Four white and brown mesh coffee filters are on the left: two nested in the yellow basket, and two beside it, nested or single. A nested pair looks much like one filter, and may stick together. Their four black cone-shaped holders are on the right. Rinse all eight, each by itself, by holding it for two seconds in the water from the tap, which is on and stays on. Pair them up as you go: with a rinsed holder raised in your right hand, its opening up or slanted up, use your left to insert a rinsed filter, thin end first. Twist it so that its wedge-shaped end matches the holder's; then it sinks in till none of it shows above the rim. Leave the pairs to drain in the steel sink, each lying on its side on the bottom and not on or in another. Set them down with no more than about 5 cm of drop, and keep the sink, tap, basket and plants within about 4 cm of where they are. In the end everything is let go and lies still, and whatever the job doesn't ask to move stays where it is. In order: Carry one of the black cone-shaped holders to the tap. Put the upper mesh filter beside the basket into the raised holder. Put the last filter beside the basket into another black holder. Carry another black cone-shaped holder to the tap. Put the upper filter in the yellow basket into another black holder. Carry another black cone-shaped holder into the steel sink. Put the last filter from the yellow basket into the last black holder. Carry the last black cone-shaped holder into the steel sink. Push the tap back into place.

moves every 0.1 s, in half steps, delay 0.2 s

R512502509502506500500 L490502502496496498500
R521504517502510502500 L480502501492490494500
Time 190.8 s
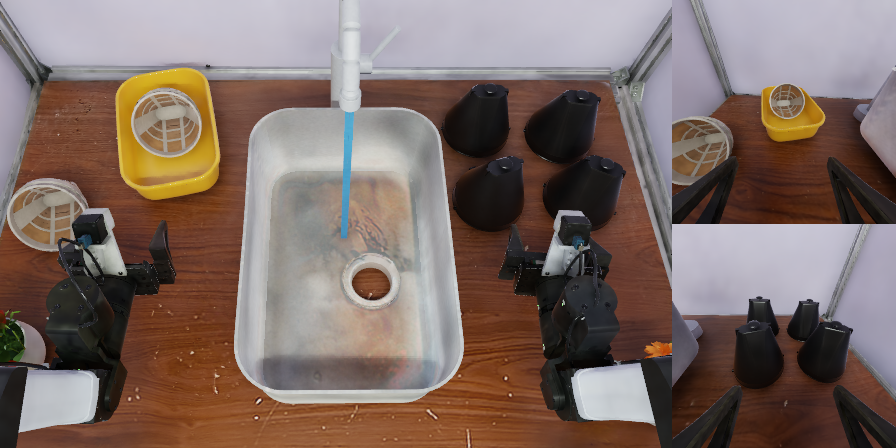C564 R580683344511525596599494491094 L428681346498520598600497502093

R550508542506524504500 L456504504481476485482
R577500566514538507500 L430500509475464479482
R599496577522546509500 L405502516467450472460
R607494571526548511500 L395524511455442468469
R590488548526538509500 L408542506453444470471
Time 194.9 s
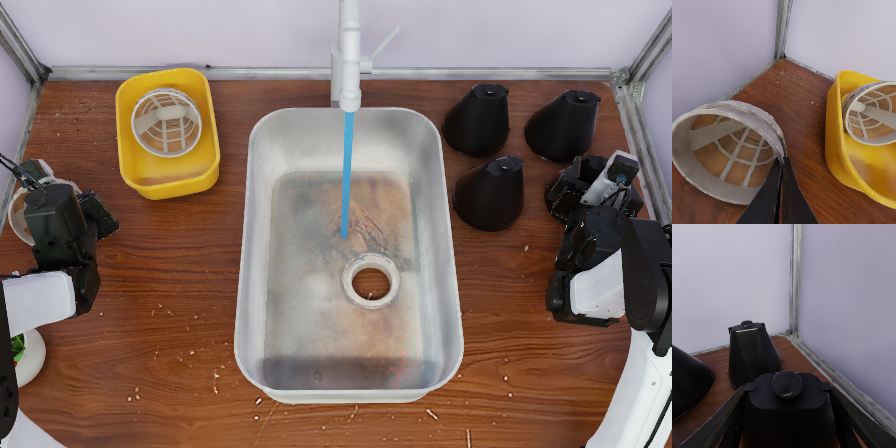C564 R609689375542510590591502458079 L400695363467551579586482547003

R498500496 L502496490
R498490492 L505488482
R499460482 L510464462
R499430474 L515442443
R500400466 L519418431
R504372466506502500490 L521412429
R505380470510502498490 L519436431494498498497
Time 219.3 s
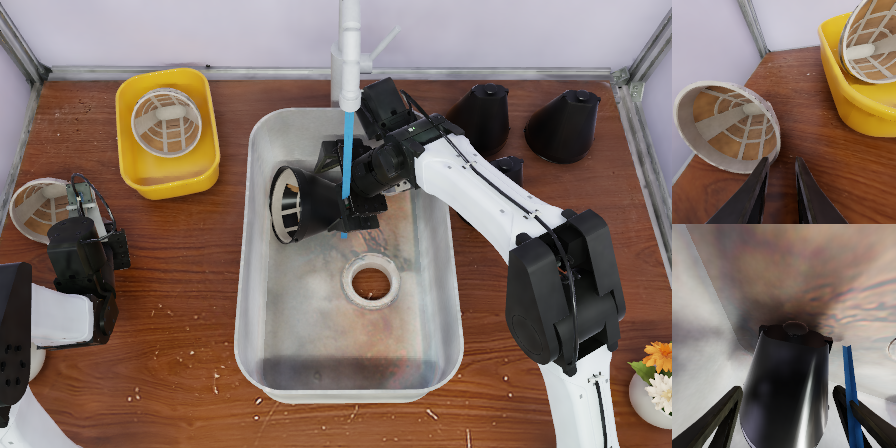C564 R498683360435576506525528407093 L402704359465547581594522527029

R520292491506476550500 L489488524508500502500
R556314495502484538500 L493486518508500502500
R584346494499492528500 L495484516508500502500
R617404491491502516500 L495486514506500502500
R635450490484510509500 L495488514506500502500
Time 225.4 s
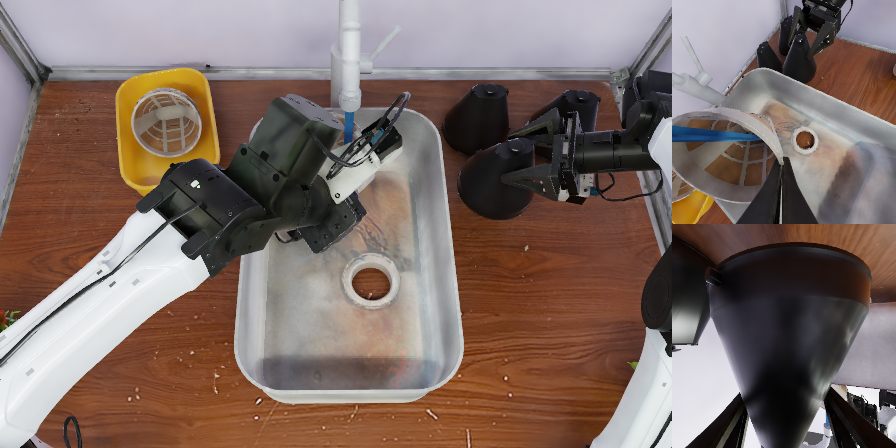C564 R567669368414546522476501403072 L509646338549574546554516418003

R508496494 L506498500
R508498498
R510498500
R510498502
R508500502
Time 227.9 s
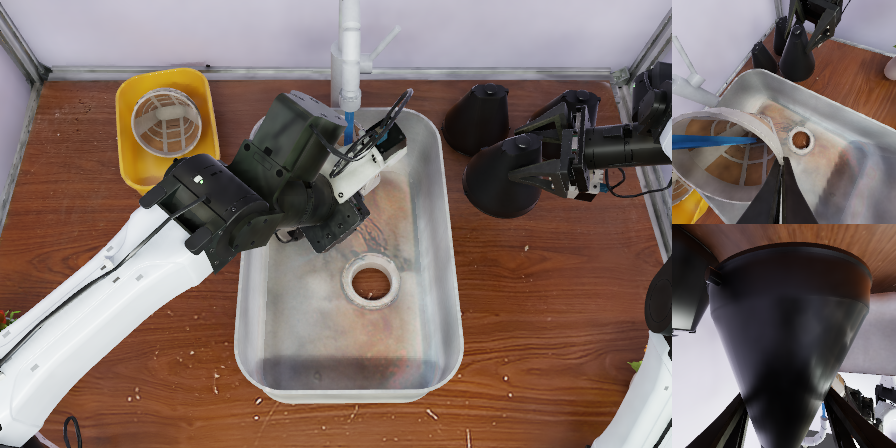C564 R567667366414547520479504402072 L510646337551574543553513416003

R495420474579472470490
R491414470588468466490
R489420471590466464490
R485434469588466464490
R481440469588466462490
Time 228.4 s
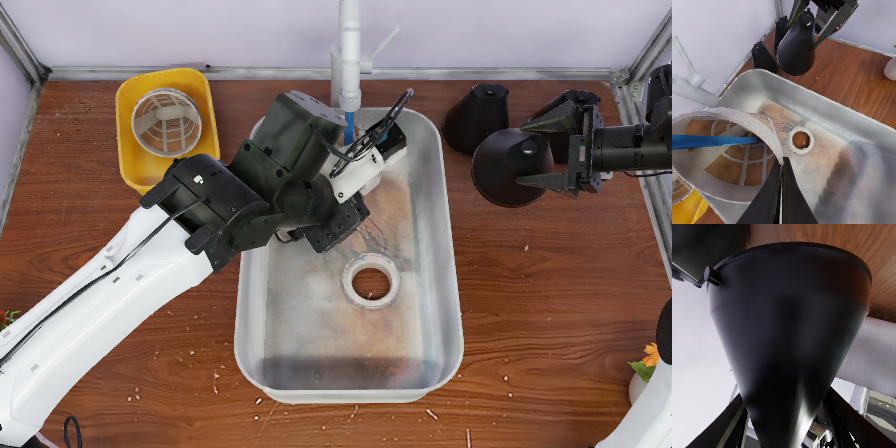C564 R567657361418551527495541409072 L510646337551574543553513416003

R473442469588464462490
R469440471590462460490
R465440474592460460490
R465446474592460460490
R461450476592460460490 L494500490
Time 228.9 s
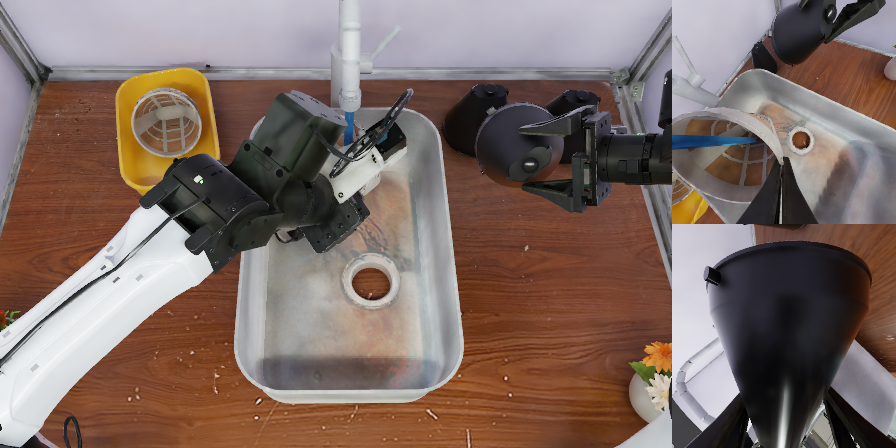C564 R563649353422553534524575438072 L510646337551574543553513416003

R459452476592460458490 L487500477502502502498
R455454478594458458490 L470486447
R453456480594458458490 L454472420502506502498
R451462484594458460490 L445432395504506500498
R447466488594458460490 L439406387502506500498
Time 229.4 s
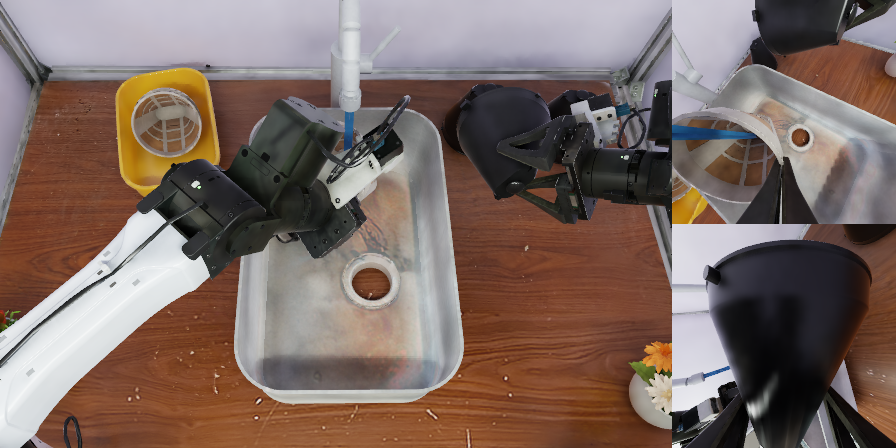C564 R554645345425553539554584491072 L507644331551574543552514415003

R442472491594458462490 L439394393
R440474495596458462490 L438390401496502506498
R436480499596458462490 L436394411494500508498
R434482503598458462490 L430408411489500512498
R427490511598458464490 L431442423487500515498
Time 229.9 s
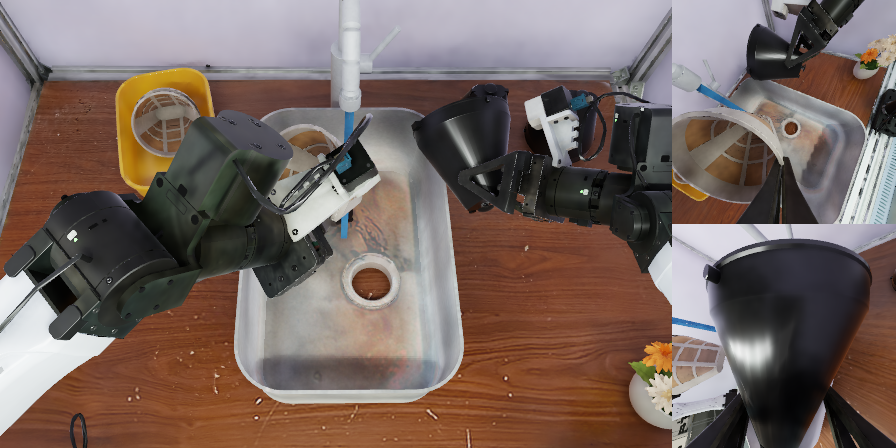C564 R542647341424551541565564542071 L499617314556569545548516414003

R423496514598458464490 L441474437485500517498
R417506524598458466490 L460516460483498521498
R410516534598458466490 L475532475483498519498
R416526540590464468490 L485532483487498513498
R422526542581470472490 L487522487492498510498
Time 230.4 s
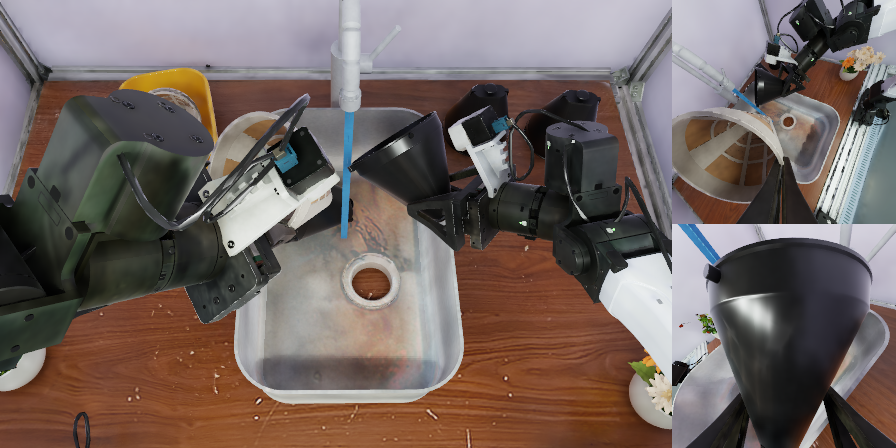C564 R528654341422549540557526578071 L493608306554572543547516413003

R444506535567480481490 L488514489496498506498
R460488532557488489490 L490512490496498506498
R479474523542494496490 L492510492
R487472517530498501490 L492508494
R491474512522498503490 L494506498
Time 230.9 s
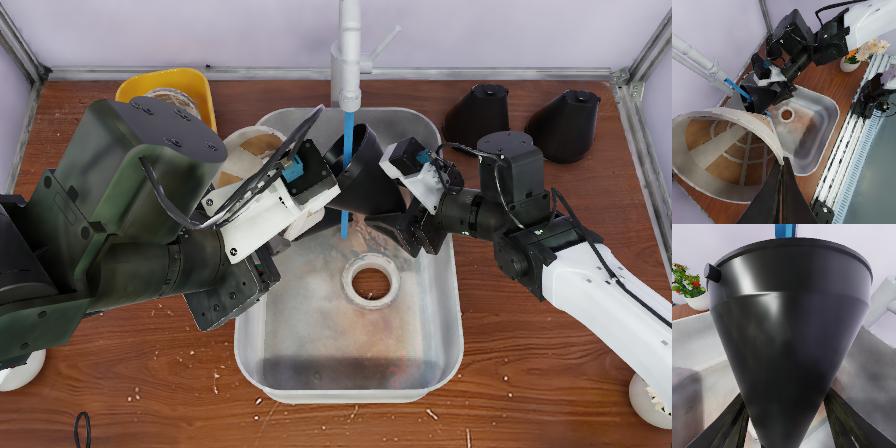C564 R518662346423548543545493589071 L491610305551576541547515413003

R492478508518498505490
R492480506514500505490 L498496498
R492480504514500505490 L498494500
R494482504512500503490
R494482502510500502490
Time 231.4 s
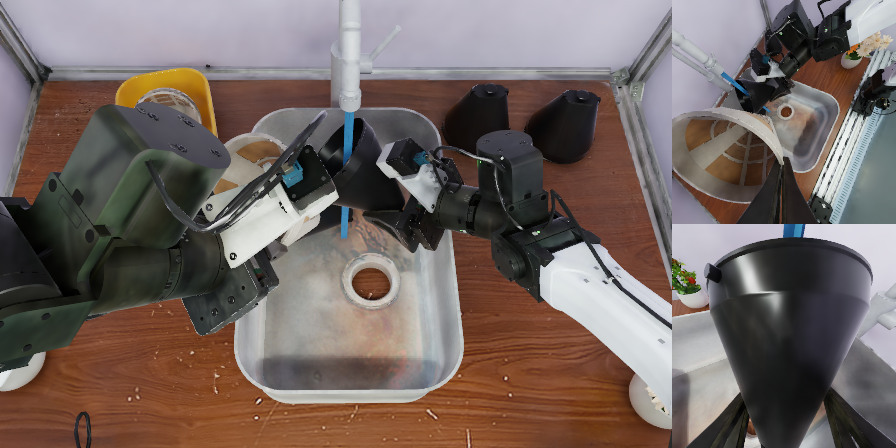C564 R518661347423546545545489589071 L491611305550576541548515413003

R496484502506500502490
R498488500
R500492498
R500494498
R500494498
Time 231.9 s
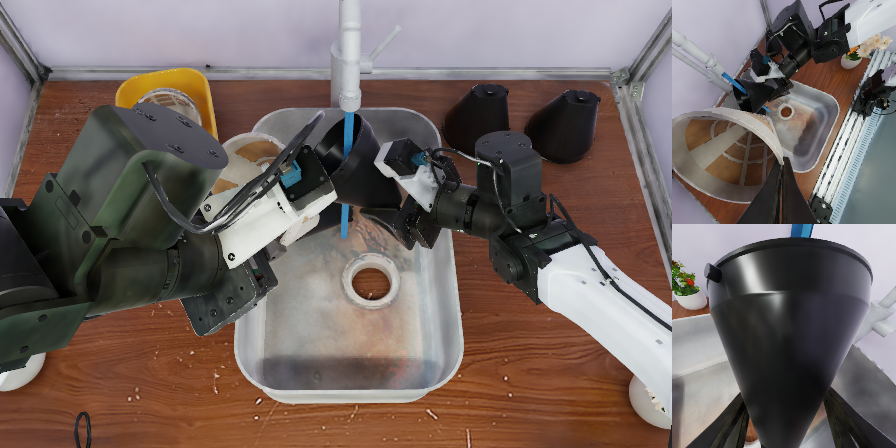C564 R517660347423544546545486588071 L491611305550576541548515413003

R500494498
R502494498
R500496498
hold
hold
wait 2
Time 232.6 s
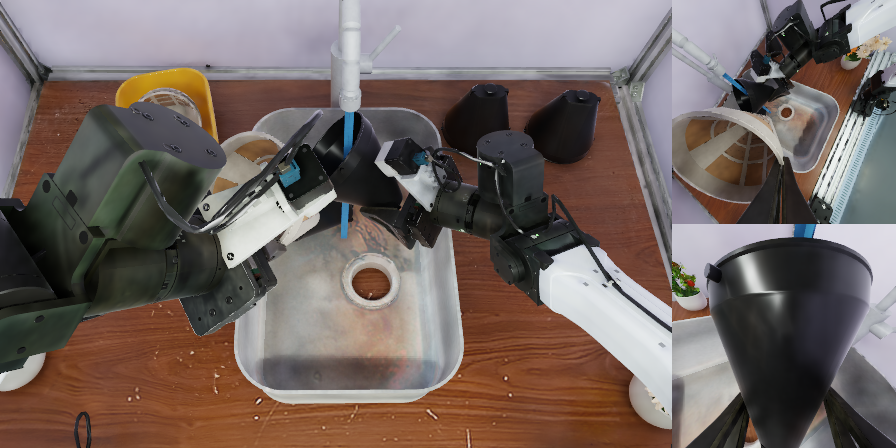C564 R517659346422543546545485588071 L491611305551576541548515413003

R497496488506494504490
R491490476514490511490
R482476453529478519490
R471458439543468530490
R465438434556458537490
R465422436566452541490
R470420449564454539490
R476428457561458533490
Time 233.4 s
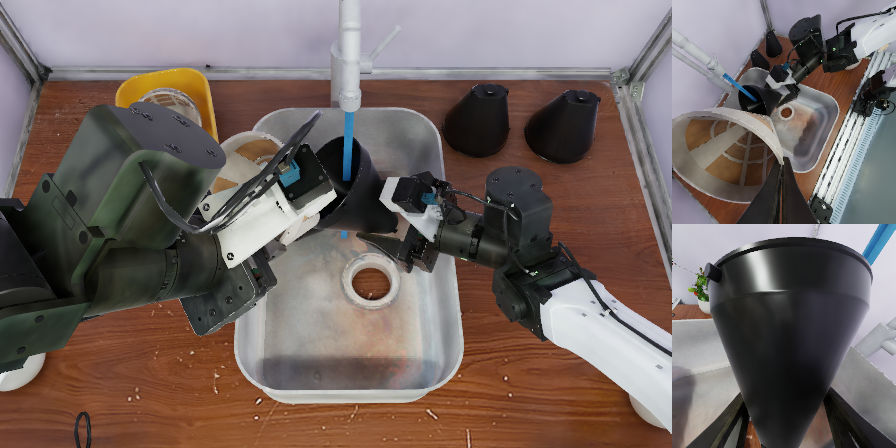C564 R513656336410520538532471590071 L491611305551576541548515413003

R483454471543470522490
R493476480527480515490
R499490488514488509490
R500502496506492504490
R502512500
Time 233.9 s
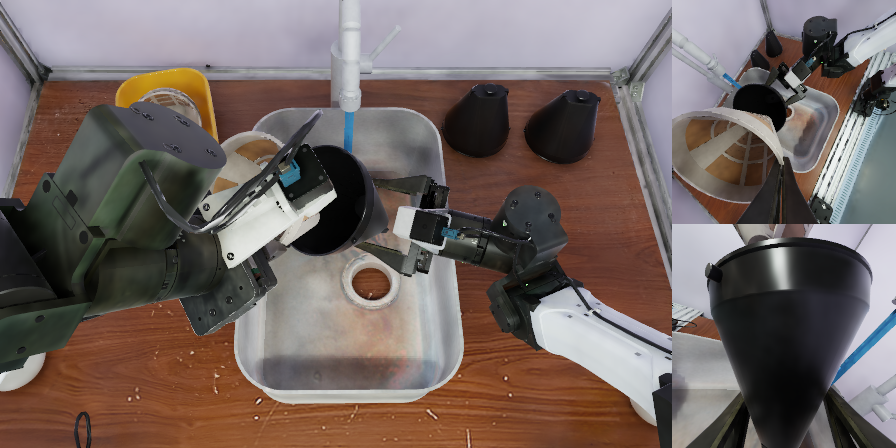C564 R510647332404500526523453585071 L491611305551576541548515413003

R502516504
R504518506
R502518506494500500490
R502512504
R504506502
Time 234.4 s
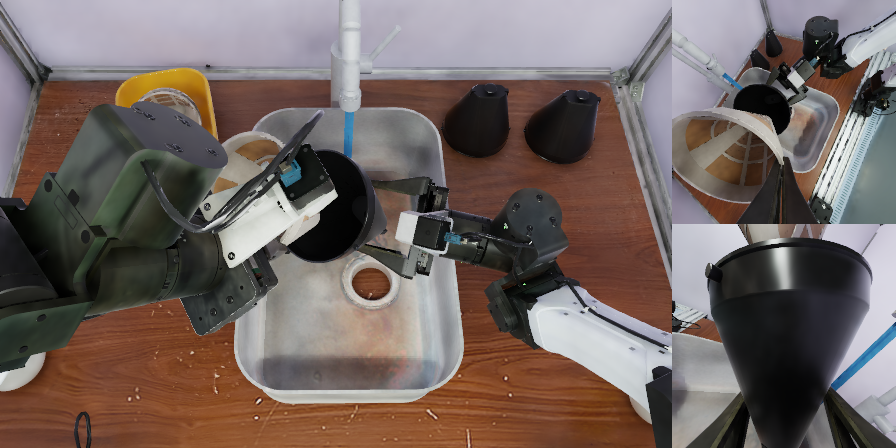C564 R510648331403499523521453586071 L491611305550576541548515413003

hold
hold
hold
hold
hold
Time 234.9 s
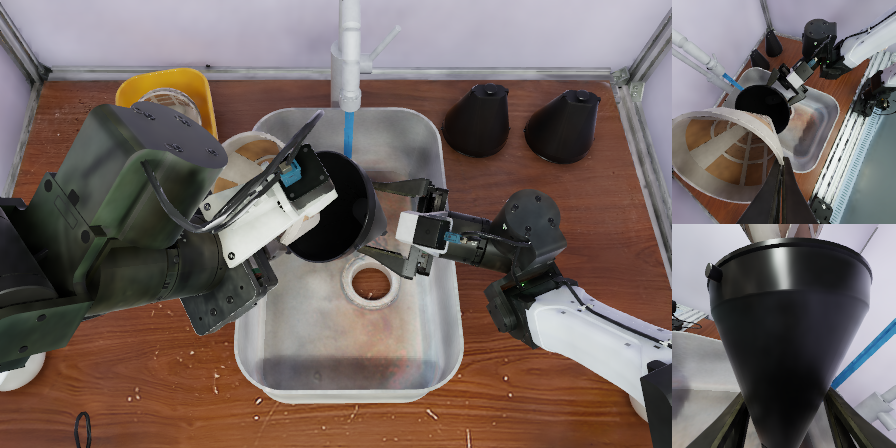C564 R510648331403500524521454586071 L491612305550576541547515413003

L506510504500502498498
L510518508500504498498
L523542519502508496498
L533552528504510492498
L545556532506510490498
L554548537509508486498
L554536535511506486498
L549528530509504486498
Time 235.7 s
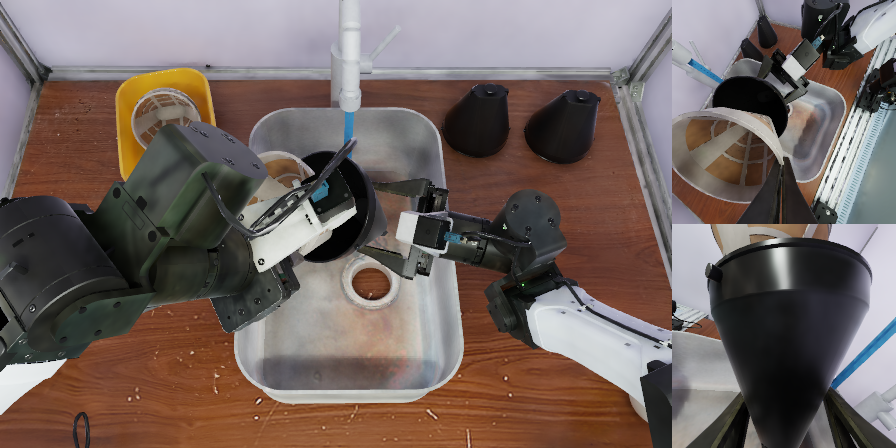C564 R510648331403500524521454586071 L497627310550579537544514411003

L541516522509504488498
L533512518506502490498
L526510511504502492498
L520510507502502494498
L516510503502502496514
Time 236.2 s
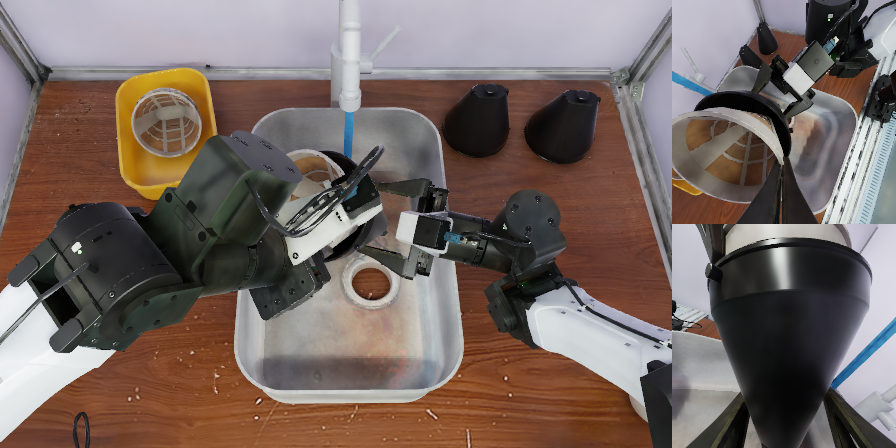C564 R510648331403500524521454586071 L502630313553575539544515412003

L512508501500502498514
L510508498500502498511
L506508498
L506508498
L504508496
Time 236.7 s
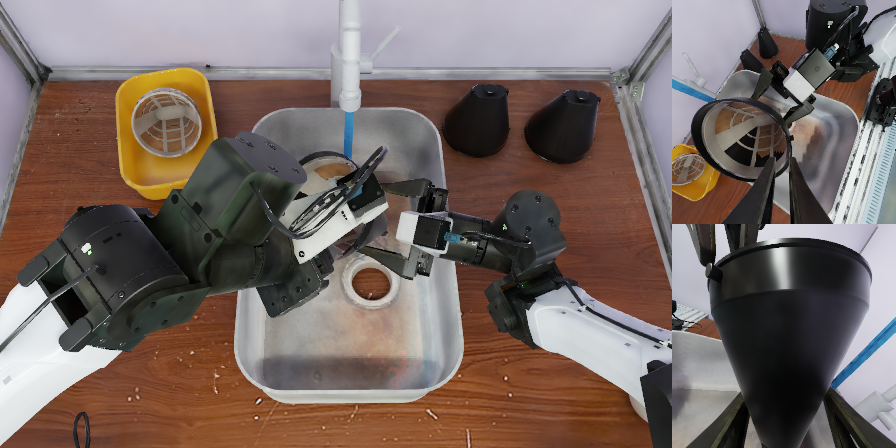C564 R510648331403500524521454586071 L503630314554574540544515412015

L504504498
hold
L500500498
hold
L490488494
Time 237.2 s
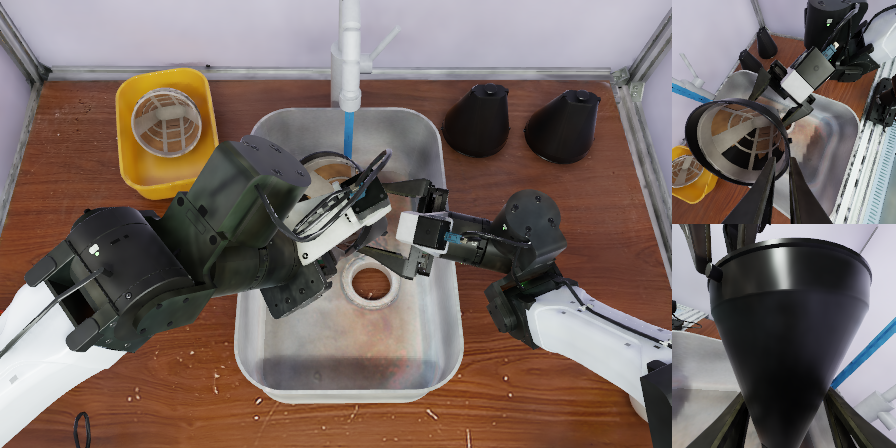C564 R510648331403500524521454586071 L504631314554574539544515411015

L480472489
L461444478
L443418469
L442418465
L439436469
L453470476498500506500
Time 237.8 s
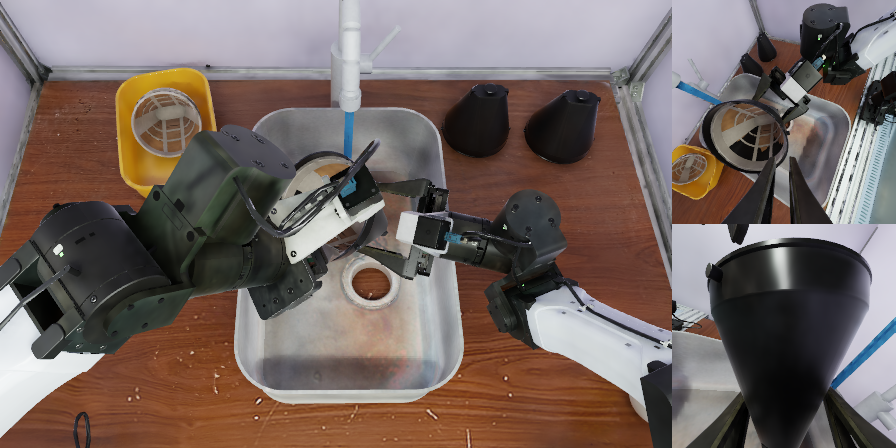C564 R510648331403500524521454586071 L500622311557572540544515411015

L467490484496500508500
L476500489498500506500
L480496493
L484492497
L484492497
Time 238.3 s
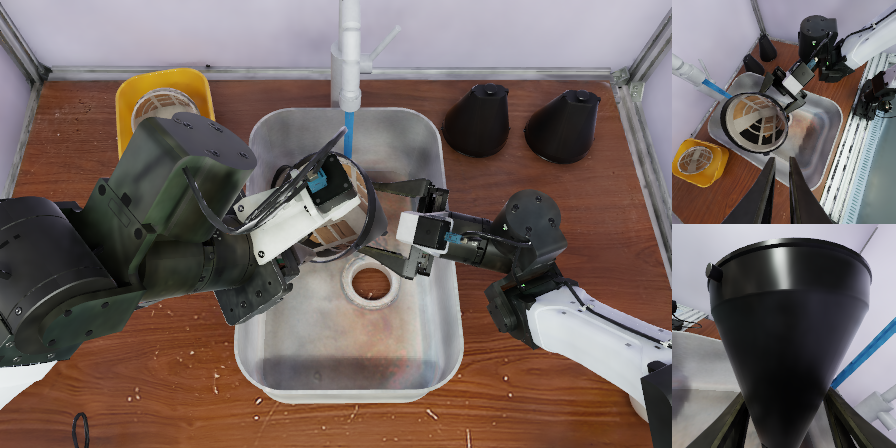C564 R510648331403500524521454586071 L496619309555574538543514411015

L486490497
L490490498
L494490498
L498494498
hold
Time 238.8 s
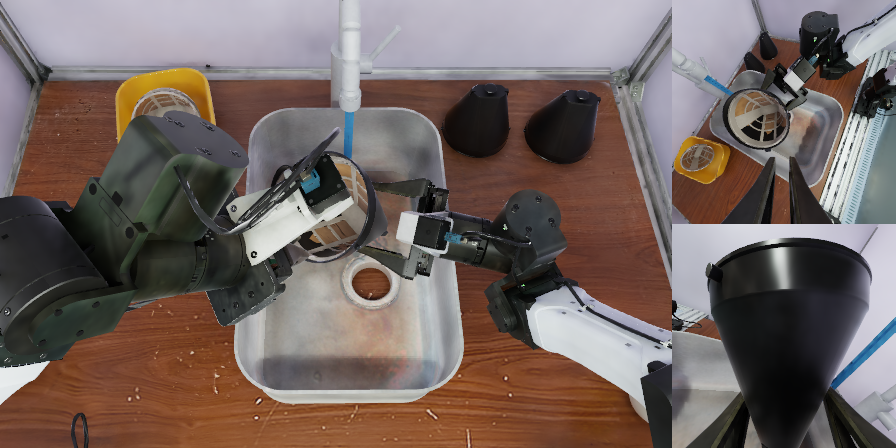C564 R510648331403500524521454586071 L494618308555574539543515411015

hold
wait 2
R498502496494504500490 L495508512498492500500
R498502492488508499490 L489516522498486498500
R499510484470518497490 L470534549496466496500
R497522480454528496490 L453552574496448494500
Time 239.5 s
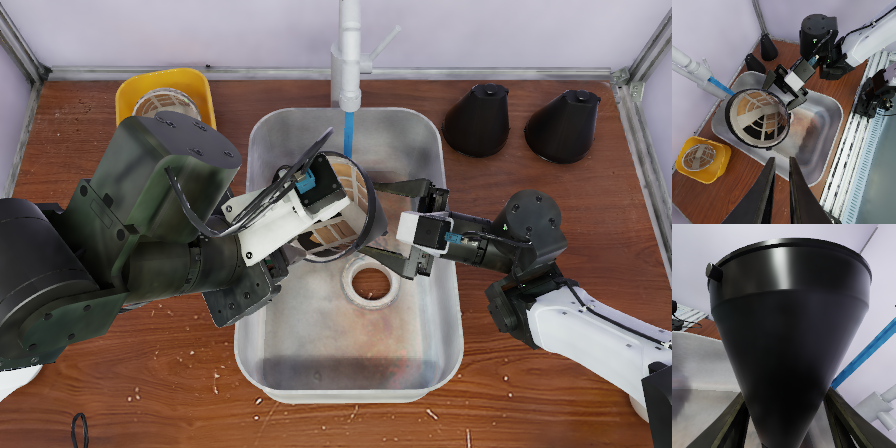C564 R510647331403500525522454586071 L494618309554574540544515412015

R495536480436538493490 L437564599497432488500
R497550488426548491490 L429568617499422484500
R504562504420558488490 L422566625503416480500
R509574514417564484490 L422562629505414478500
R515582529419570480490 L420560630509416474500
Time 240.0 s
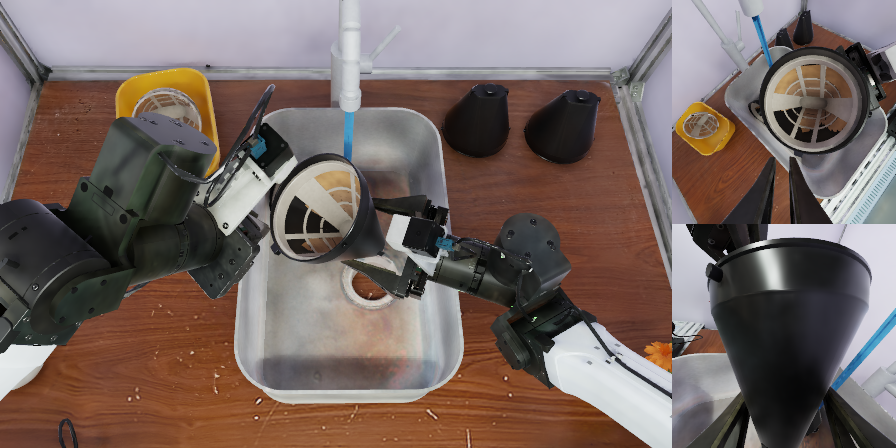C564 R508648324411513543540483590071 L478634326536576555579507439015

R516576537425574479490 L418558630511416474500
R518562547437578477490 L418564632513418475507
R522556551445582477490 L420570634513420477507
R527570559453586474490 L422578637513422477507
R533580562459590470490 L422580635515424477500
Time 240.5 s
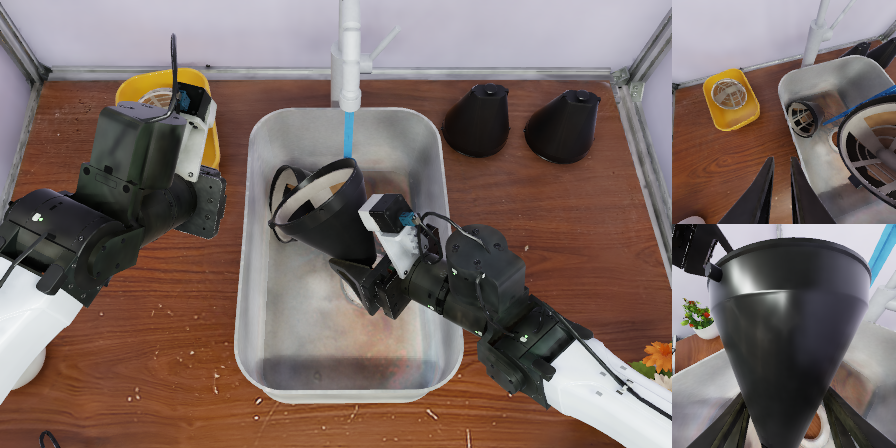C564 R508657327433543561569508572071 L462646346515572568598498480022

R541588566470592467490 L426582635519426475505
R549584568480592463490 L430582633521426475500
R557586569490588461490 L440586633525428477500
R561586567496584458490 L450588634527430477500
R557582557498572458490 L466580633531434479500
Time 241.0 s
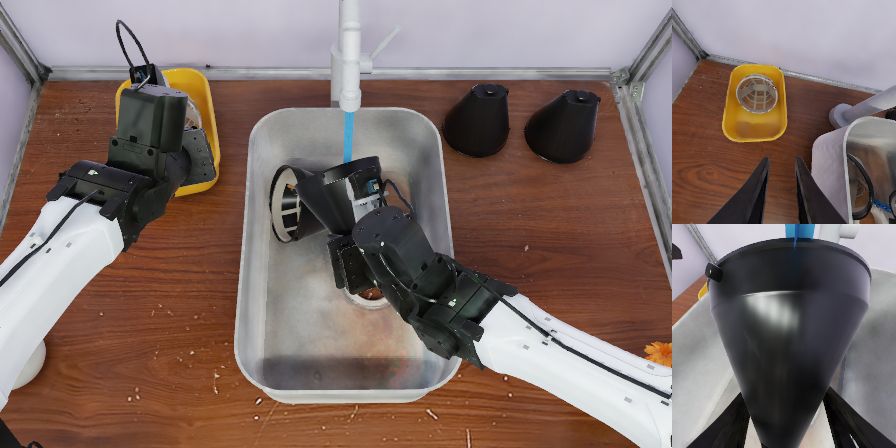C564 R511673339479567571596501528071 L448665370492568573596486523028

R554576549500562458490 L478564633537438480500
R546562536500548462490 L489542610537448482500
R541552528498538464490 L494530586533456485500
R535542522497528468490 L496512550524468491500
R529536515495522472490 L495502532516478495500
